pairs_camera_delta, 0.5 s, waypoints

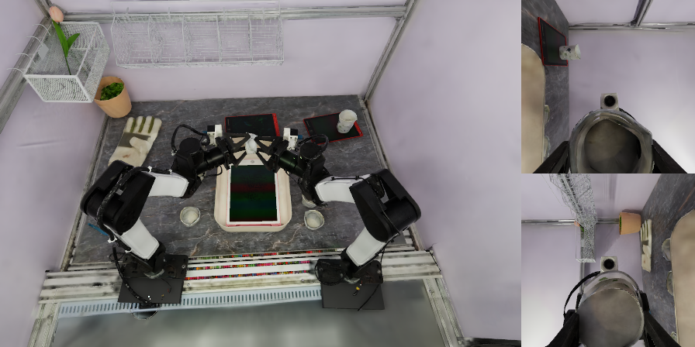R -7 -88 864, -85 -46 27, -1 52 85, 55. L -46 -95 869, 87 -42 28, 3 -50 -86, 61. Camera 916, 2 -50 -87

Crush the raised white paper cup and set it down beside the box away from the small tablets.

R: position x=+30 y=-1 z=+3 rotation rx=-0.2 ry=+1.2 rz=-1.7 grip=+25 | L: position x=-36 y=+10 z=+3 rotation rx=-0.6 ry=-3.9 rz=+3.6 grip=-4
